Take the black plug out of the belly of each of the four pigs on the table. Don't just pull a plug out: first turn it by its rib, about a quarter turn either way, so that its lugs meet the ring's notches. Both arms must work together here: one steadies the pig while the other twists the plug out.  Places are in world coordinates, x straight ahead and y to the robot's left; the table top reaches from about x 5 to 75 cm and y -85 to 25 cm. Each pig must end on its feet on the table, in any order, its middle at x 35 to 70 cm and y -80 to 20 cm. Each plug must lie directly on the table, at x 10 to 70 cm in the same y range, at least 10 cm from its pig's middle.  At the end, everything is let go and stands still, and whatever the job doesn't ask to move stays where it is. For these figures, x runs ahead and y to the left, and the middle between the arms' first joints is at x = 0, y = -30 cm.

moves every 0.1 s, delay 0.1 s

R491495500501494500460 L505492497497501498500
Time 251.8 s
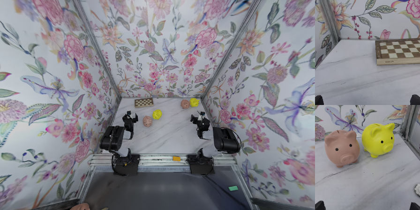C550 R604697379510528595599507488085 L432691379480517596598508519094

R481490499503488501460 L510484494493503495500
R469483498504482501460 L517472489492503493500
R460477497506478501460 L523468488491504492500
R462480497505480501464 L521483489489503493500
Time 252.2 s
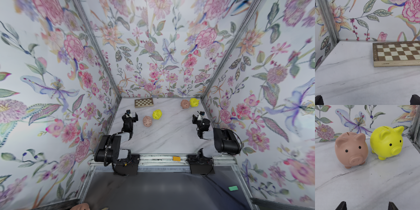C550 R599693379499525597600508499027 L436680377484517597599504516094

R458482497503480501483 L520498485485501494500
R454483496502481500500 L521505482484500494500
R451478496503480500500 L525498480486500494500
R464480498504485500500 L515493485491498495500
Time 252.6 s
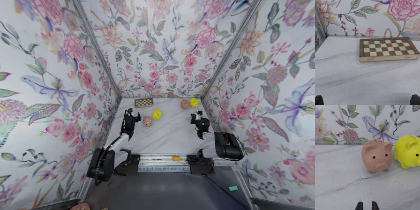C550 R585687378479521595598509520010 L447677371491530595600500509094

R466479500504485500500 L515494485492497496500
R463479500503485500500 L517499483491498496500
R455473499504482501500 L524497479492498495500
R465475499505486501500 L516493485495498495500
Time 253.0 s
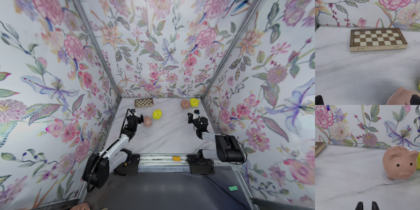C550 R574682378465518592594509534010 L455677366495538592600498506094

R466476498505486501500 L515493485496496495500
R464478497504485501500 L516495484495496494500
R456472497505482501500 L524494480494497494500
R466475498505486501500 L516491485496497494500
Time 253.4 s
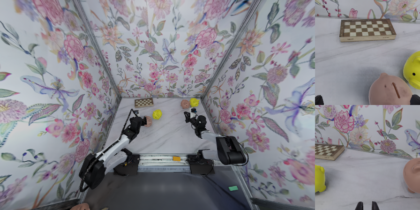C550 R565678377454516588589509545010 L462678361498544590600495505094

R465474497505486501500 L514494485496496494500
R463475496504485500500 L515499484496496495500
R458472496505483501500 L521499482495497494500
R466476497504486500500 L516497487497496495500
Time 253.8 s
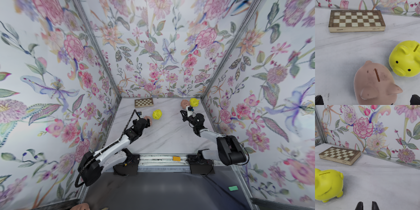C550 R555671377442512581582508557010 L470679355502549587600491502094

R471482496504486500500 L511499490496495495500
R474489497502486500500 L509502491497495495500
R475490497502485500500 L510503491496496495500
R477489497502486500500 L509501492497497496500
